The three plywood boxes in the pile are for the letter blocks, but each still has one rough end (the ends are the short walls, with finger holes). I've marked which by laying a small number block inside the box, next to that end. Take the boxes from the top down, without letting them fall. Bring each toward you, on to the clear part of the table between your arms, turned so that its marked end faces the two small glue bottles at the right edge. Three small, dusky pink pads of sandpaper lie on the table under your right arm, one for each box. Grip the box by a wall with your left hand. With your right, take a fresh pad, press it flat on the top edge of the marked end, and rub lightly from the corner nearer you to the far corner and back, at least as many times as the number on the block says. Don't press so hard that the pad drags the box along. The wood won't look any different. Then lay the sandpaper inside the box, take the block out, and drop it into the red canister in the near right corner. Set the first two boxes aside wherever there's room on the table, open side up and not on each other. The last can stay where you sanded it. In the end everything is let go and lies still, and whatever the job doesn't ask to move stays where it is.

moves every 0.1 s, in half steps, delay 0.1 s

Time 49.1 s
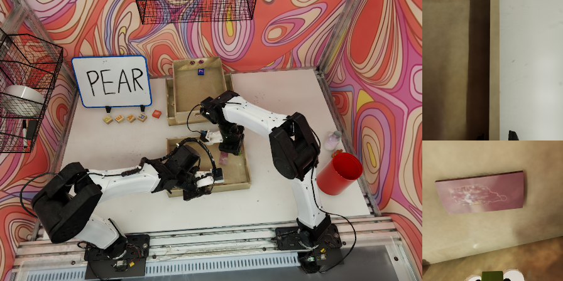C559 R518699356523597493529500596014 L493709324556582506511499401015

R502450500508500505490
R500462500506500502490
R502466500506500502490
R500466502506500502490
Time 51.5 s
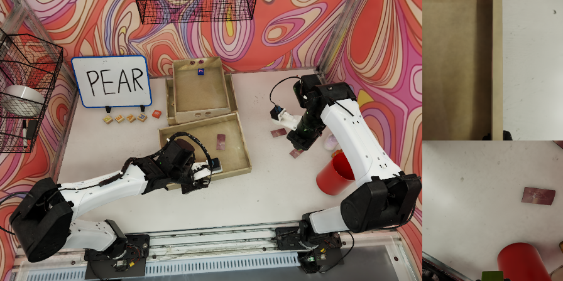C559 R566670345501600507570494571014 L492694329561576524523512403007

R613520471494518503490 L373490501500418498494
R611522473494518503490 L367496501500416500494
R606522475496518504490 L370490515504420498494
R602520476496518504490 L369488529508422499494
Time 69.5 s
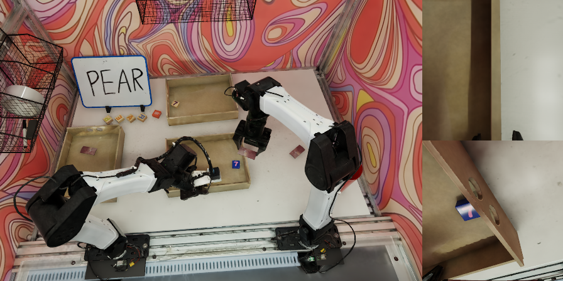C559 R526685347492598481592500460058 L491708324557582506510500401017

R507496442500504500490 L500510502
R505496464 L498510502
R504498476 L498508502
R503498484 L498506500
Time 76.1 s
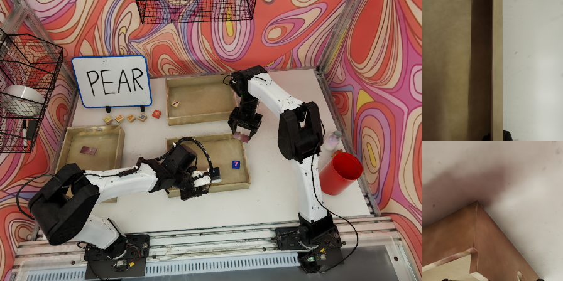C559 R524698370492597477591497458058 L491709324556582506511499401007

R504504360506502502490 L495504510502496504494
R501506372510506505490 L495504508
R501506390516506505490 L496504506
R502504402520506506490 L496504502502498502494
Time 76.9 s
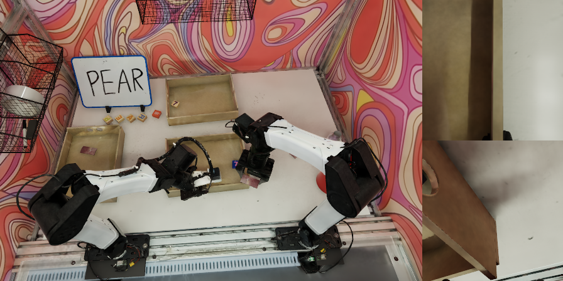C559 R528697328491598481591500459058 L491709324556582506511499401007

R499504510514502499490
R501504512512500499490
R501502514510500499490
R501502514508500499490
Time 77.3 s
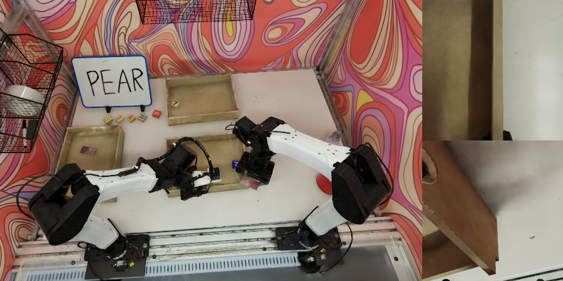C559 R528697327490598485591503459058 L491709324556582506511499401007

R501502514506500499490
R501502512506500499490
R499502510
R499502508
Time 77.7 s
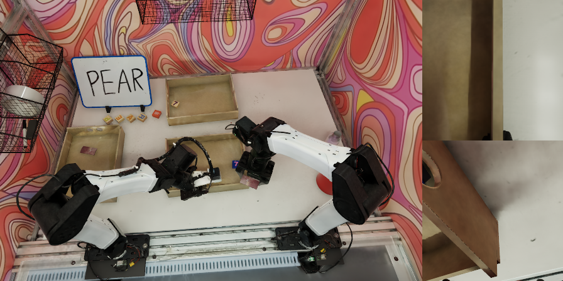C559 R528697328490599486591503459058 L491709324556582506511499401007

R500502504
hold
hold
hold
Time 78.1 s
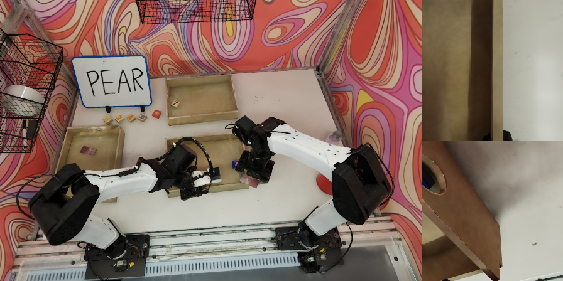C559 R528697329491599488591504459058 L491709324556582506511499401007

hold
R500502520496496500490 L499506494498504502494
R498502542492494499490 L495510486496506502494
R492502592492494499490 L495510486496506502494
R489500632494494499490 L497510486496506502494
R485500659494494499490 L497510488496506502494
R486500665492492499490 L497508488496506502494
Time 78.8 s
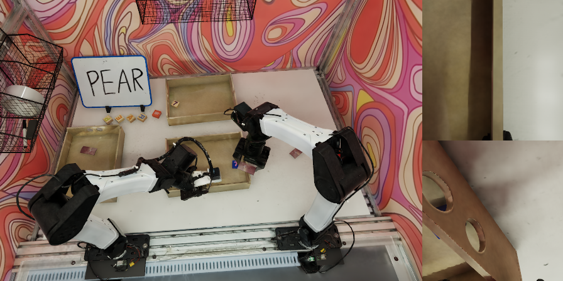C559 R526698345492599486591502458058 L491709324556582506511499401007

R491502650488494497490 L497508490496504502494
R497502630484494497490 L497508492
R500498592484496497490 L494508496498500502494
R503494562482496496490 L494508501500498504494
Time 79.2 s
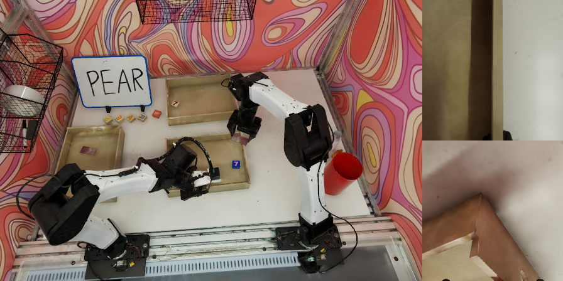C559 R522698373491599486591502458058 L491709324556582506511499401007

R505490514482498498490 L496506504
R503488486486498501490 L495506508502496502494
R507496440486500501490 L493506509502494502494
R507500416492500503490 L495506510502494504494
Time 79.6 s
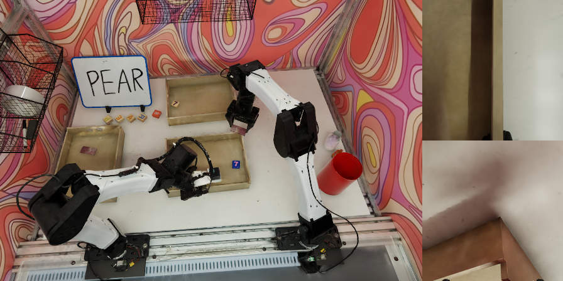C559 R522698379492598482591500458058 L491709324556582506511499401007

R510496380496502506490 L495506508
R509498346492502503490 L495506508
R501500348498504506490 L495506510
R503500348499504506490 L495506508
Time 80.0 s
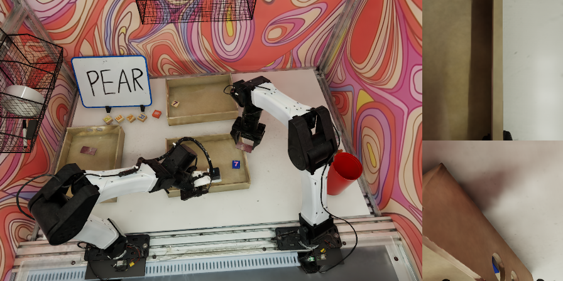C559 R526698358494597478591496459058 L491709324557582506511499401007

R501500368503506508490 L496506506500496502494
R504502378501506506490 L496506504500498502494
R501500412505504506490 L496508500500500502494
R497496442509502507490 L497508494498502502494
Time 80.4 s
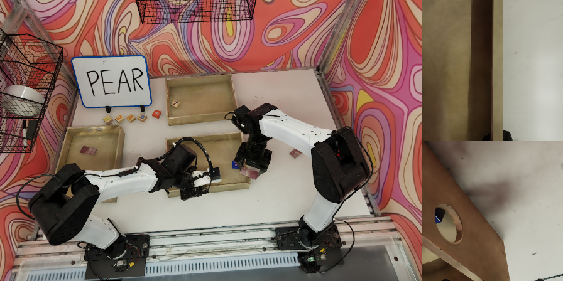C559 R529699335494598479592497460058 L491709324557582506511499401007

R493496483510500505490 L497508490498504502494
R491496517510500505490 L497508488496506502494
R491498561508500505490 L497510488496506502494
R490498592506498502490 L495510488496506502494
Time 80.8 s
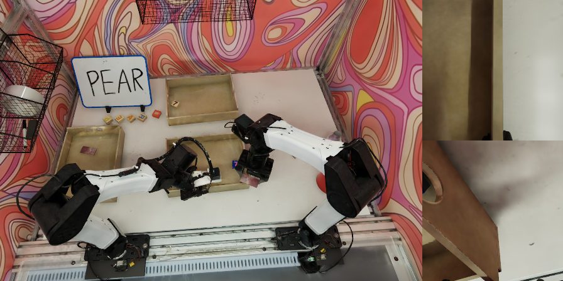C559 R528698330492598483592500461058 L491709324557582506511499401007

R487500629 L497508488496506502494
R488502643500494500490 L497508488496506502494
R490502646494494498490 L495510488496506502494
R494502640492494497490 L495508488496506502494
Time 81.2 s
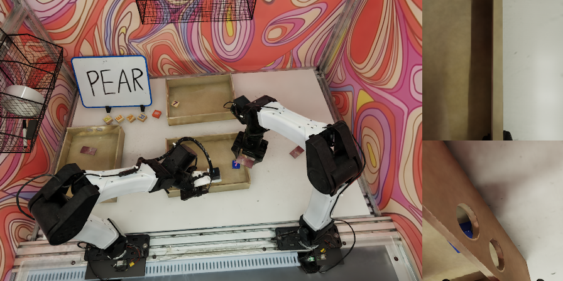C559 R525698351491599486591503459058 L491709324557582506511499401007

R496502622488494497490 L497508490498504504494
R499502604486496497490 L497508492
R502500574484496497490 L494508498498500504494
R504496547480496496490 L494508501500498504494
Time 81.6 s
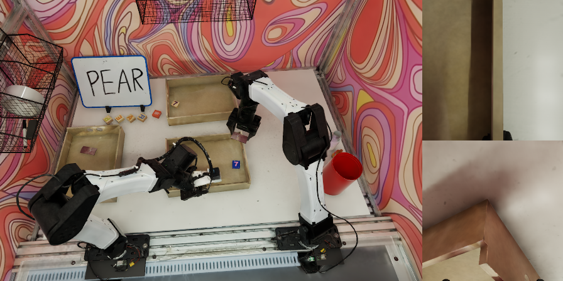C559 R522698374490599486591503458058 L491709324557582506511499401007

R505490508482498498490 L494506505
R505488484484498499490 L493506507502496504494
R509496441486500501490 L495506510502494504494
R507498416492502503490 L495506508502494504494
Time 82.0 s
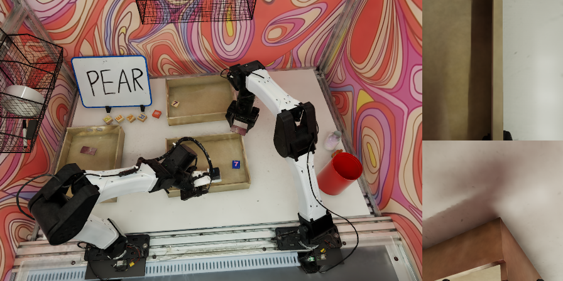C559 R522698379492598482591500459058 L491709324557582505511499401007

R510498378496502506490 L495506510502494504494
R509498348494502503490 L495506510502494504494
R501502348499504506490 L495506510502494504494
R501500350499506506490 L495506510
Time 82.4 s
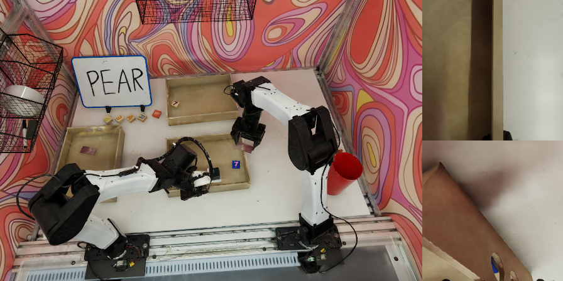C559 R526699358494597478591496459058 L491709324557582505511499401007

R501500368503506508490 L496506506502496504494
R502502378501506506490 L496506504500498504494
R501498414505504506490 L496506500500500504494
R499496440507502507490 L494508498498502502494
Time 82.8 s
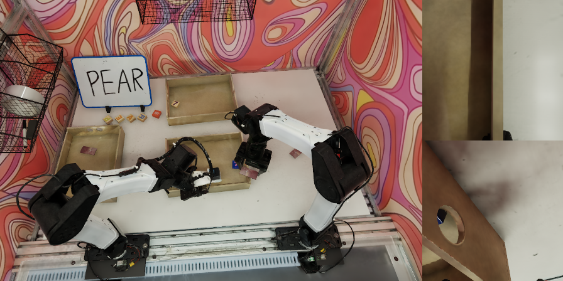C559 R528699335494598479592497460058 L491709324557582505511499401007

R493496485509500507490 L497508494
R493496517510500505490 L497508490498504504494
R489498561508498505490 L497510486496506504494
R488498589506496502490 L495510488496506502494
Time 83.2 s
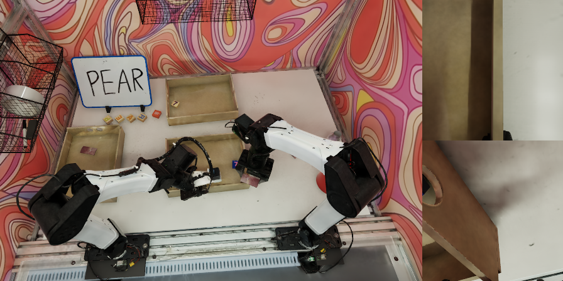C559 R528698330492598483592500460058 L491709324557582505511499401007

R485500627502496500490 L495508488496506502494
R488502642 L497508488496506502494
R492502646496494498490 L497510488496506504494
R494502640492494497490 L495510488498504504494
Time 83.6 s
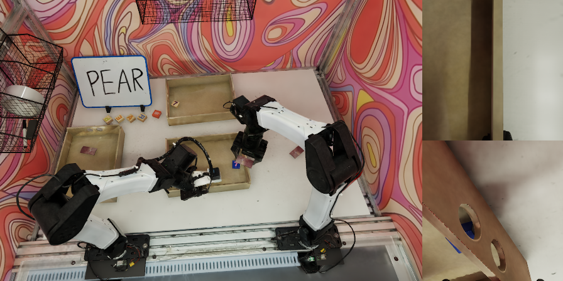C559 R525699350491599486591502459058 L491709324557582505511499401007

R498502624488496497490 L495508492
R499504604484496497490 L497508494
R502500570482496496490 L496508498498500504494
R504494549482496496490 L494508501500498504494
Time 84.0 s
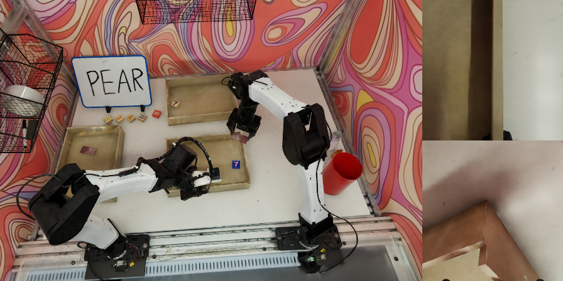C559 R522699374491599486591502458058 L491709324557582505511499401007

R505490510484498499490 L494506505
R503488484486500501490 L493506509502494504494
R507496440486500501490 L495506510502494504494
R507500416492502503490 L495506508502494504494
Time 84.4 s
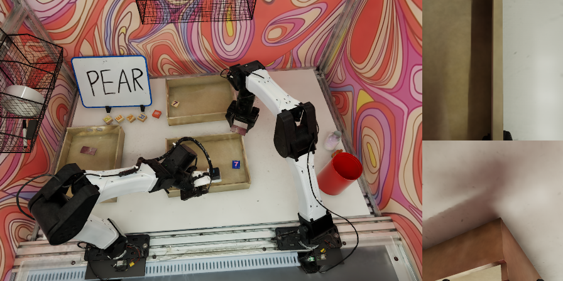C559 R522698379492598482591500459058 L491709324557582505511499401007

R510498380496502506490 L495506510502494504494
R509498346492502503490 L495506510502494504494
R501500348499504506490 L495506510502494504494
R501502350499506506490 L495506508502496504494
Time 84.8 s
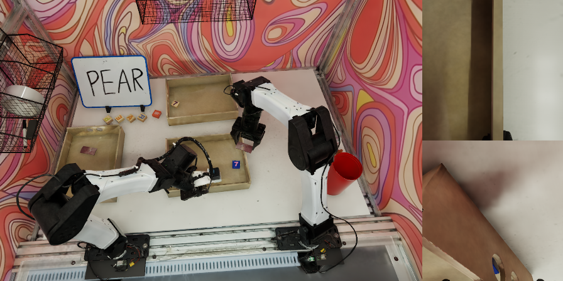C559 R526699358494597478591496459058 L491709324557582505511499401007

R501500370507506509490 L495506508
R502502384511506507490 L496506504500498504494
R501498414513504507490 L498504502500500502494
R499496440512504505490 L500502500500502500494
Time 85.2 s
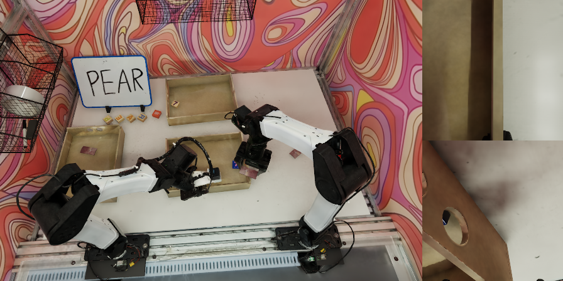C559 R528699334494598482592498460058 L491709324557582505511499401007

R496492476512504505490
R497496492508502505490
hold
hold
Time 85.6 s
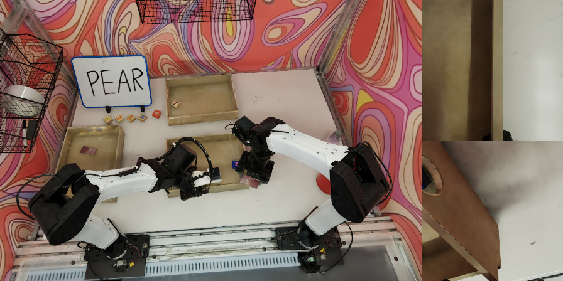C559 R528698328491599486591502460058 L491709324557582505511499401007

hold
hold
hold
hold
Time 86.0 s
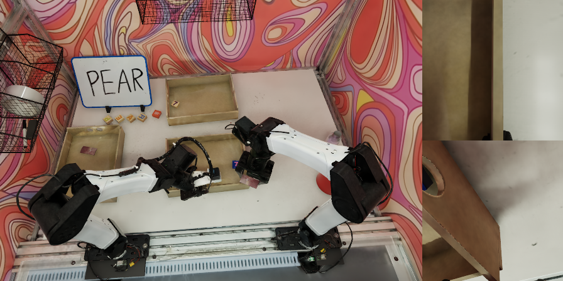C559 R528698329491599487591503459058 L491709324557582505511499401007

hold
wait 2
R498500522498498500490 L499506494498504502494
R498502544494494499490 L497510486496506502494
R492502594494494498490 L497510486496506502494
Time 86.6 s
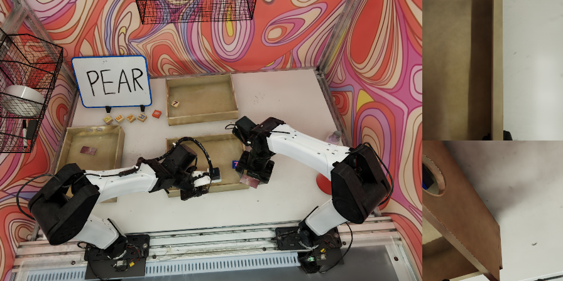C559 R528698329491599487591503459058 L491709324557582505511499401007

R487504633496492498490 L497510488496506502494
R483504659494492498490 L495510488496506502494
R486504665492492497490 L497510488496504502494
R489504652488492497490 L497510490
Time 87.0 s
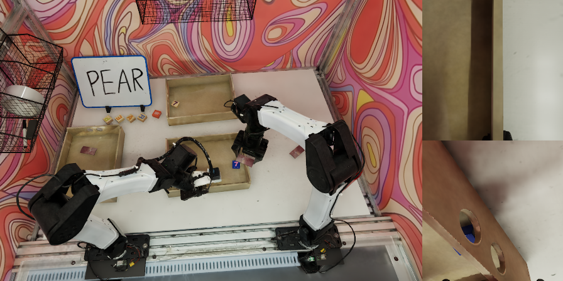C559 R525698352491599486591503458058 L491709324557582505511499401007

R495506630484494495490 L495510492498502502494
R497502588480494494490 L494508498498500502494
R497498556478496496490 L494508501500498502494
R501494508480496496490 L494508505500496502494
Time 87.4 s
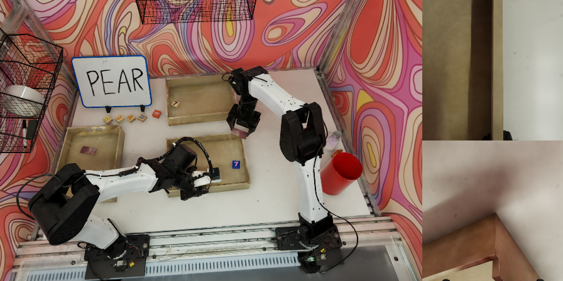C559 R522698378490599486591503458058 L491709324557582505511499401007

R502494480482498498490 L495506508502496502494
R505500436484498501490 L495506508502494502494
R501504414490500503490 L495506508502494502494
R506502378496502506490 L495506508502494502494
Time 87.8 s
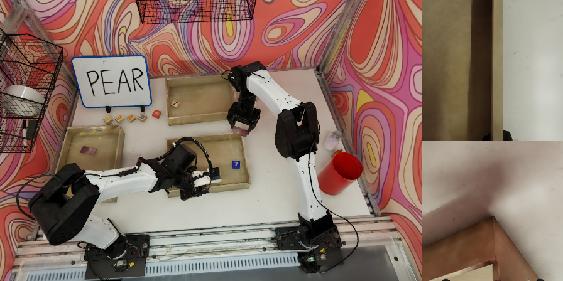C559 R524698376493598481591499458058 L491709324557582505511499401007

R500496356498502506490 L495506510502494504494
R497502347499502506490 L495506508
R494502357503504508490 L495506508
R494502375505504508490 L496506506500496502494
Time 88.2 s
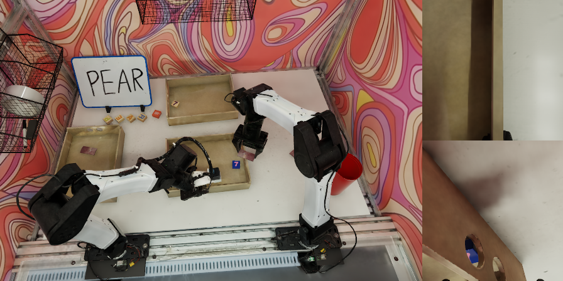C559 R528699350495597476591495459058 L491709324557582505511499401007

R495502387505504508490 L496506504500498502494
R493500421509504507490 L496508500
R493498445509502507490 L497508494498502502494
R489496489511500507490 L497508492
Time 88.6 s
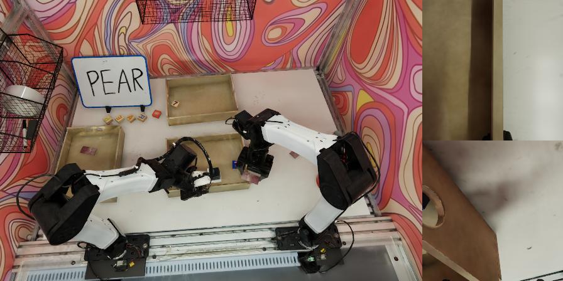C559 R529699331494598480591497460058 L491709324557582505511499401007

R488498519510498505490 L497508488496504502494
R489502559508498503490 L497510488496506502494
R488502589506496501490 L495510488496506502494
R485504625502496500490 L495510488496506502494
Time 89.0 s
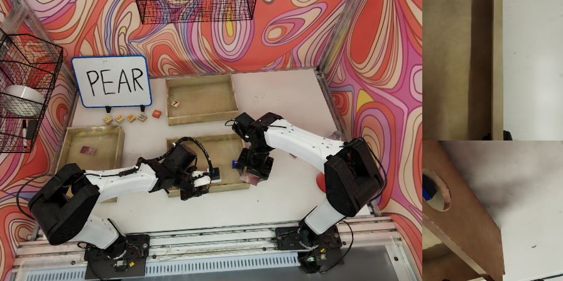C559 R528698333492598484591501459058 L491709324557582505511499401007

R486506643498494500490 L497510488496506502494
R488506645494492498490 L495510488496504502494
R490506640492492497490 L495510490496504502494
R492506620488492495490 L495510492
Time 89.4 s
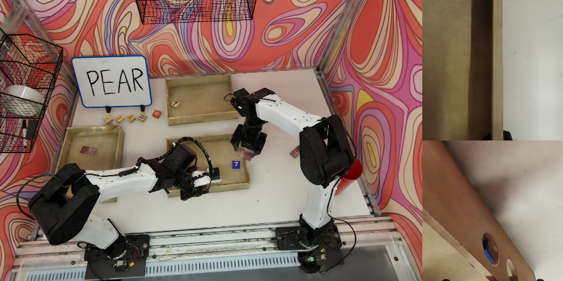C559 R524698358490599487591503458058 L491709324557582505511499401007

R496506600484494495490 L495508494498502504494
R498502568480496494490 L496508498498500504494
R502500544478496496490 L496508502500498504494
R504496504480498496490 L494508505
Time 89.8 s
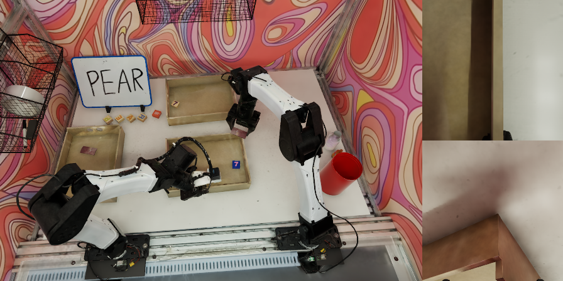C559 R522698378490599486591503458058 L491709324557582505511499401007

R502494480482498498490 L493506509502494504494
R503502436486498501490 L495506510502494504494
R501504416492500503490 L495506510502494504494
R504504378494502505490 L495506510502494504494
